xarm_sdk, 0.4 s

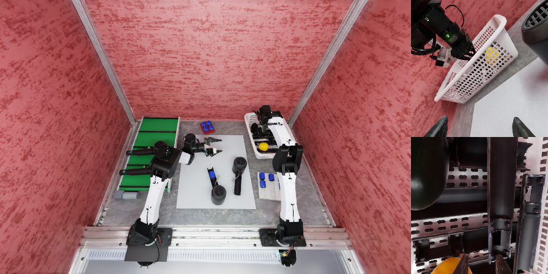R 547 -337 82, 24 -33 -91, 7 -93 35, 22. L 453 -32 101, 14 -99 -2, -65 -7 -76, 56. Camera -119 57 893, 63 0 -78, 0 -100 1
right.set_servo_cartesian([546.7, -337.4, 82.2, 158.9, -11.7, 8.7])
right.set_gripper_position(205)
left.set_servo_cartesian([453.4, -32.1, 101.4, -91.6, -40.8, -171.1])
left.set_gripper_position(528)

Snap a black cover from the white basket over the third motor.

right.set_servo_cartesian([555.2, -342.4, 90.8, 157.5, -14.1, 9.2])
right.set_gripper_position(204)
left.set_servo_cartesian([446.9, -34.5, 124.0, -88.1, -33.6, -177.1])
left.set_gripper_position(527)
